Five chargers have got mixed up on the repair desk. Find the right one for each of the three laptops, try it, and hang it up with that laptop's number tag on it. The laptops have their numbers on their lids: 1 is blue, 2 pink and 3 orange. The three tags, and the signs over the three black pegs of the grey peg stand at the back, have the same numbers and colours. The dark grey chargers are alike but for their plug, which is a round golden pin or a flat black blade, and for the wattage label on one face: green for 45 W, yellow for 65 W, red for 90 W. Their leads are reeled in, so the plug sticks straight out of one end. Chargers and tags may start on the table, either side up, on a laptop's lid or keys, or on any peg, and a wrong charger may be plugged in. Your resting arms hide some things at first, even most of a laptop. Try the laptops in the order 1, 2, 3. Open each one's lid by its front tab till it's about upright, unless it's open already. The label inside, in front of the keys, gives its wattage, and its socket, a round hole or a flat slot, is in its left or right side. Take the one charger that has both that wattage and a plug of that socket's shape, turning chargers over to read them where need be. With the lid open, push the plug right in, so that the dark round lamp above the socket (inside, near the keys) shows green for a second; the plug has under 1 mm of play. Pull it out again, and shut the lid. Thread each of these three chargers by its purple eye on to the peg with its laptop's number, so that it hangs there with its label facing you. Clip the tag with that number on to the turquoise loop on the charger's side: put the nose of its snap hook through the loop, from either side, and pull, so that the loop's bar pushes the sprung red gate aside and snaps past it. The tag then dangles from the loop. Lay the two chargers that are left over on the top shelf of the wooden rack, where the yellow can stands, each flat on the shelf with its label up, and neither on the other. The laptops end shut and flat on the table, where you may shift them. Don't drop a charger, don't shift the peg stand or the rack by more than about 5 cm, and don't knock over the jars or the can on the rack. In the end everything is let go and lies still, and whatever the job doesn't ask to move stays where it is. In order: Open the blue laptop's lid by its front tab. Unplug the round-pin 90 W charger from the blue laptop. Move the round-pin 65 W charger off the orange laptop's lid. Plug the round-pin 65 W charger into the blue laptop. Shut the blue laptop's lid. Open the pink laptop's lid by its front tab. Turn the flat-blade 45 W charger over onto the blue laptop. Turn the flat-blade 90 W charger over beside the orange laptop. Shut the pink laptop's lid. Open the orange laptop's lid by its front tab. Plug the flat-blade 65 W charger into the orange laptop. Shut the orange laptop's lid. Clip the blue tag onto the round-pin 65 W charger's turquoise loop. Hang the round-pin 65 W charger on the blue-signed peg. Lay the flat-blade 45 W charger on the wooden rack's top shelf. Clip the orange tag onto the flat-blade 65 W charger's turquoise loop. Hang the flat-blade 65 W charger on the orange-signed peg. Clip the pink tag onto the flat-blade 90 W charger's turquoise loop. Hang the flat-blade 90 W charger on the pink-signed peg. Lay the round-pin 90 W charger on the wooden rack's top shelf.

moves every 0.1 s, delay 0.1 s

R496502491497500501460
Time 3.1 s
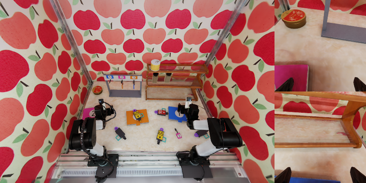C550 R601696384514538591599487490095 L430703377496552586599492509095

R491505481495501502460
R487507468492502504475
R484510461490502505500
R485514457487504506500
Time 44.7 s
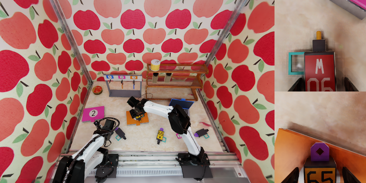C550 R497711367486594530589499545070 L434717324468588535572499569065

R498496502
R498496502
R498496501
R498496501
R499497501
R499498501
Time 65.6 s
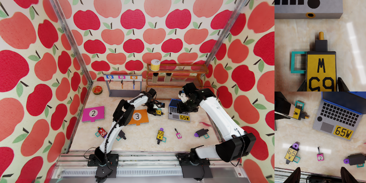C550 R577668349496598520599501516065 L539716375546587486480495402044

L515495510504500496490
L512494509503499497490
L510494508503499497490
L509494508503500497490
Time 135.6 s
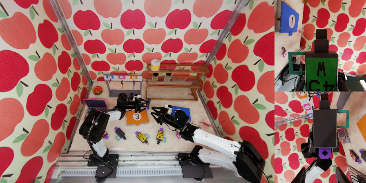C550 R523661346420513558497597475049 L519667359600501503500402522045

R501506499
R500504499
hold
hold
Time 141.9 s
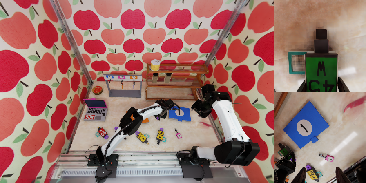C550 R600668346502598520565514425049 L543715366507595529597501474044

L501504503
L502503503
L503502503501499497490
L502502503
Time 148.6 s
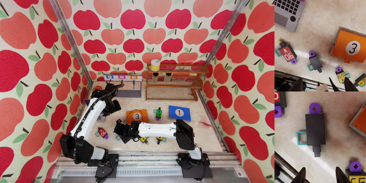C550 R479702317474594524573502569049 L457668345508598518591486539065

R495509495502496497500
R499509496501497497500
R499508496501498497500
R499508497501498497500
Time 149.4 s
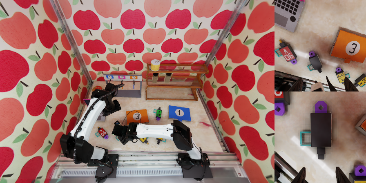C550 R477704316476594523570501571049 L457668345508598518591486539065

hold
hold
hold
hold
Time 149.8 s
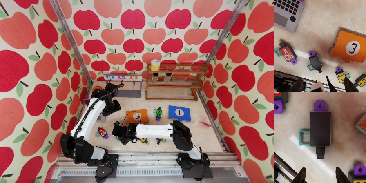C550 R478704316477594524570499571049 L457668345508598518591486539065

hold
R498508504
R496517507
R496516507
R495518507
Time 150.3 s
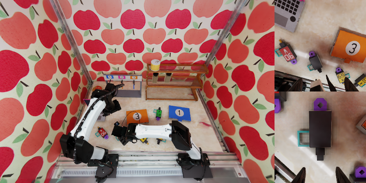C550 R477708316478595524570498572049 L457668345508598518591486539065

R495516507
R495517508
R497518508
R499516508500502501500
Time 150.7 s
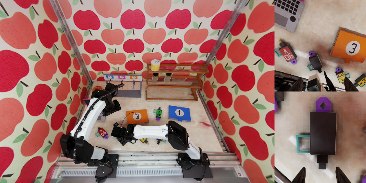C550 R475711317477594524570499572049 L457668345508598518591486539065

R500512507
R501512506
R501513506
R502515506
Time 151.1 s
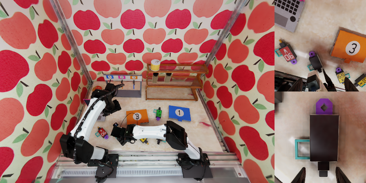C550 R474713318476594525570499572049 L457668345508598518591486539065

R503515507
R503512506
R504509505
R504507504
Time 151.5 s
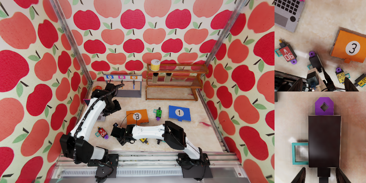C550 R473715318476594525570499571049 L457668345508598518591486539065

R505507504
R505506504
R505507504
R504505504
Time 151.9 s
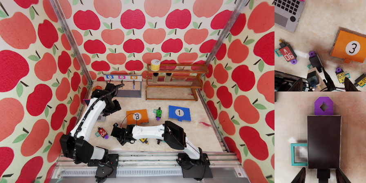C550 R474716319476594525570499571049 L457668345508598518591486539065

R502502502
hold
hold
hold
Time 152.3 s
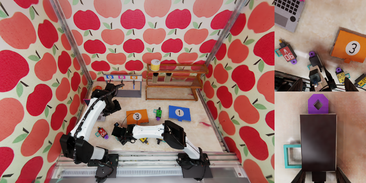C550 R475717320477594525571499571049 L457668345508598518591486539065

hold
R500499499499500500460
R500499499499500500460
R500499499499500500471
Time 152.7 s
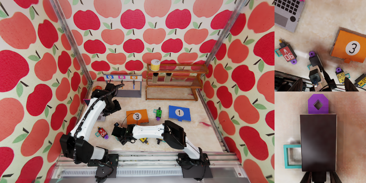C550 R474717320476594525571499571025 L457668345508598518591486539065

R500500499500500500481
R500499499500500500481
R500499499500500500481
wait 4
R500493500
R500486500
R501474501
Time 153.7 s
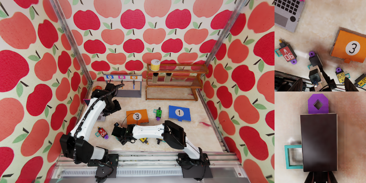C550 R475717320477594525571499571020 L457668345508598518591486539065

R502462502501499501490
R504456508506495504490
R505451514510492508490
R509451522516488511490
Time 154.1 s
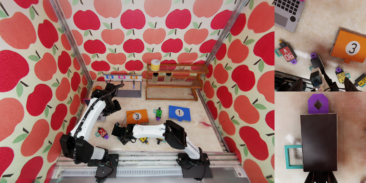C550 R478714319480595524569496572020 L457668345508598518591486539065

R511456529520486513490
R510461533523484514490 L503499501501498497505
R506462535525483516490 L506499502502496493505
R502459536526482517490 L512498503504493487500
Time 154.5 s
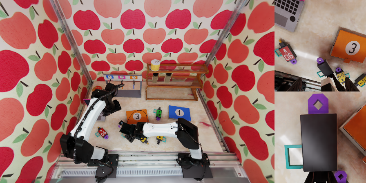C550 R488707325471590533557489581020 L458668345509598518590484540070

R499455536527482519490 L516497505506491482500
R497452536527482519490 L518497504507489478500
R497451536528482520490 L520497505507489476500
R497450535528482520490 L522496507507490475500
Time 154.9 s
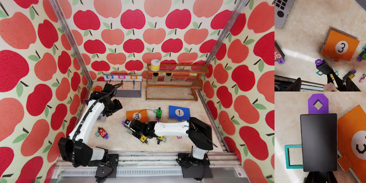C550 R494704332459581541546479587020 L462668346522595524584469545070

R498450533527481520490 L523496508506491475500
R497448531527480520490 L524495509506492475500
R497446530527479520490 L524494509506493474500
R497445528528478521490 L523493509507495474500
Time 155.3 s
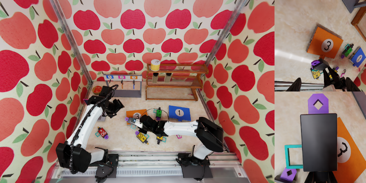C550 R502699342444567548533464587020 L469668348542585531569448550070

R498444526528478521490 L523492510507496474500
R498444525529477521490 L523490510507498474500
R499442524530477520490 L524489510506499474500
R500440523530476520490 L524488510506500475500
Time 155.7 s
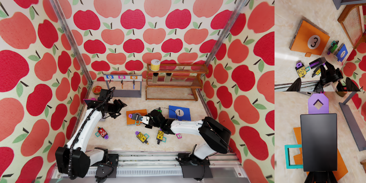C550 R508695351431553548523452585020 L475668350559572536553432551070

R502439520531476520490 L524488509506501475500
R503439518531475520490 L523487509506503475500
R504442516532475519490 L522486508506504476500
R505446515531475518490 L522485508506506476500
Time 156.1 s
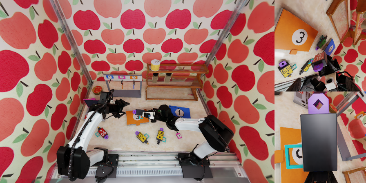C550 R513688359419537545517440579020 L481668352571559537539422549070

R507453513531475516490 L523486508506508477500
R509455511530475515490 L523488507505510477500
R510452512531474515490 L524489506504511478500
R510448513533475515490 L523489504504513479500
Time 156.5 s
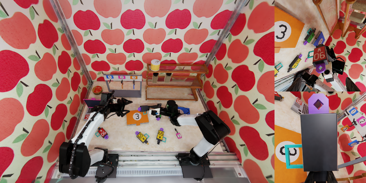C550 R519683366409520536511429569020 L488666354584543534525414545070

R511448513534475514490 L523487503504514480500
R509456506530478512490 L523487502504516480500
R507463501526480510490 L522488500503517481500
R503471495519485507490 L523489498503519482500
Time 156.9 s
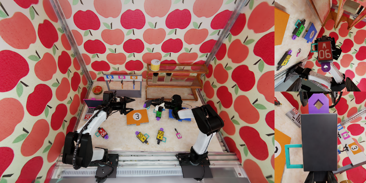C550 R524673374402501520510415552020 L494665358594525524513411543070

R500476493514490505490 L522489496503520483500
R499480494510494503490 L522489495504518486500
R499484497507496503490 L521488495504516489500
R500485499506498502490 L519486495505513491500
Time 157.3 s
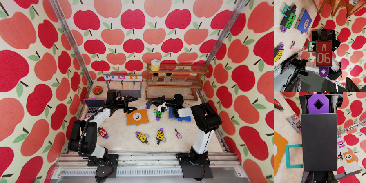C550 R524671372401498513508412546020 L500666359599514510508410543070

R500486500505498502490 L513486497505509493500
R500488501504499502490 L510487497505506495500
R500491501503500501490 L509489498505504496500
R501495501 L511491498504504497500
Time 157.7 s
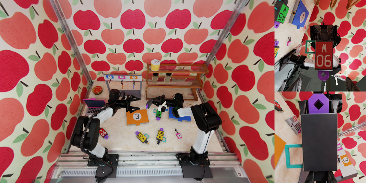C550 R524669372401496511508410543020 L504664358600509504506409542070

R501497501 L511494498504503497500
R501498501 L511495499503502498500
R500498500 L508495500504501498500
R500498500 L505496501503500499500
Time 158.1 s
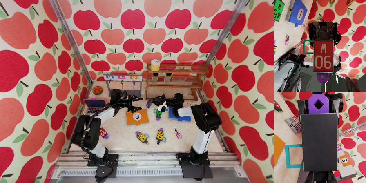C550 R524668372401496511509410543020 L507663357600507501506409541070

R500498500 L503497502503500499500
L502497502
L502497501
L502497501
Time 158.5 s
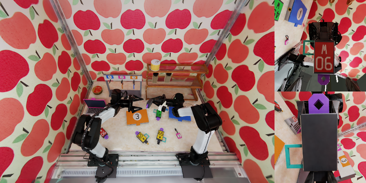C550 R524668372401495511509410542020 L508663358600507501506409541070

L501497501
L500498501
hold
hold
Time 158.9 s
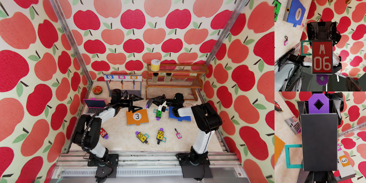C550 R524668372401496511509410543020 L508663358600506500505408538070

hold
hold
L509500501
L517500501
L517500500501501500500
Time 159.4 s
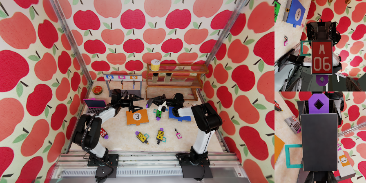C550 R524668372401496511509410542020 L509663358600506500506408538070

L516499501
L513499502
L513499503
L512500501
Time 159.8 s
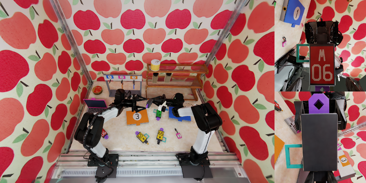C550 R524668372401496511509410542020 L515663358600506499506408538070

L510499502
L508499502
L509499502
L509500502
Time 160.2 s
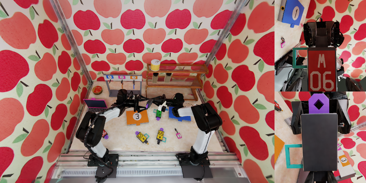C550 R524668372401496511509410542020 L518663358600506499506408538070

L507500501
L503499501
L501499501
hold
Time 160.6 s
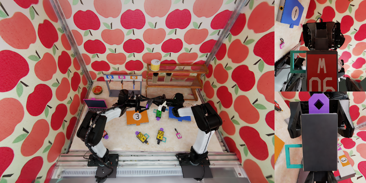C550 R524668372401496511509410542020 L520664358600506499506408538070

hold
hold
L500499500500500500460
L500499500500500500460
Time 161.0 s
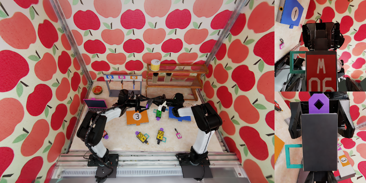C550 R524668372401496511509410542020 L520663358600506500506408538051

L500499500500500500460
L500499500500500500460
L500499500500500500460
L500499500500500500460
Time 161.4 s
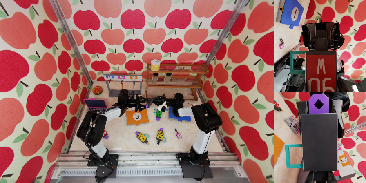C550 R524668372401496511509410542020 L520663358600506500506408538044

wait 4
R500500500500500500524
R500500500500500500524
R500500500500500500520
hold
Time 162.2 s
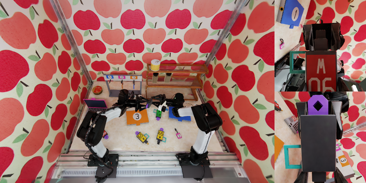C550 R524667372401495511509410542043 L520664358600507500506408538044

R500502500
R500502500
R509503499
R516503498
R521503497
R515503495
R511503493499497500500
